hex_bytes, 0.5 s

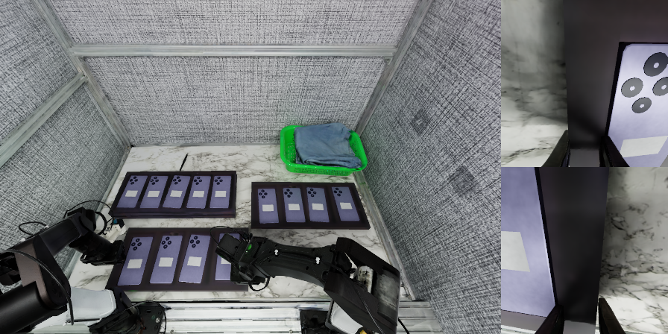R -20 772 170, -15 99 0, 99 15 0, 31. L -454 773 221, 11 99 -4, 99 -11 3, 29. Camera 800, 0 77 64, 100 0 0

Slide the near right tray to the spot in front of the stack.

8856388628017F97F0C9A86261C7D68137FF7D4CF6
